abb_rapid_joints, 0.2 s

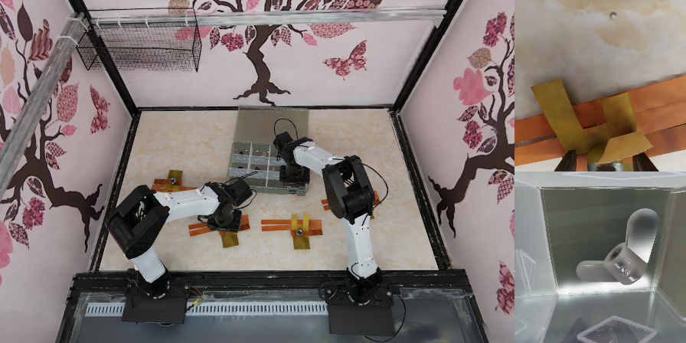R joints 28 125 91 -55 6 31, 372 -124 22, 7 -7 -99, -6 -100 7, 23. L joints -46 96 53 -44 -1 -42, 198 108 22, 4 0 -100, -7 -100 0, 40. Camera -180 -25 995, 53 3 -85, 3 -100 -2
T_ROB_R: MoveAbsJ [28.3,125.3,91.1,-54.7,5.7,31.3], vmax, fine, tool0;
T_ROB_R: g_MoveTo 23.1;
T_ROB_L: MoveAbsJ [-46.1,96.4,52.8,-43.9,-1.5,-41.5], vmax, fine, tool0;
T_ROB_L: g_MoveTo 39.8;

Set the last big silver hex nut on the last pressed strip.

T_ROB_R: g_MoveTo 10.2;
T_ROB_L: MoveAbsJ [-46.0,96.2,53.0,-44.2,-1.4,-41.5], vmax, fine, tool0;
T_ROB_L: g_MoveTo 40.3;
